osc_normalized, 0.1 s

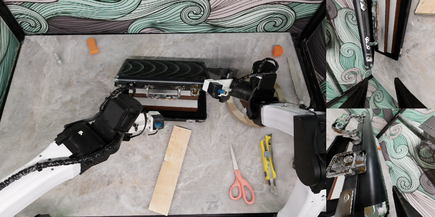R 462 -126 135, 52 82 -24, 66 -20 73, 46. L 321 116 191, 74 -4 -67, -67 4 -74, 53. Camera -1 7 840, 45 0 -89, 0 -100 0

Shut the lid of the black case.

[-0.051, 0.001, -0.064, -0.071, -0.080, 0.025, 0.02, 0.000, 0.000, 0.000, 0.000, 0.000, 0.000, -0.15]
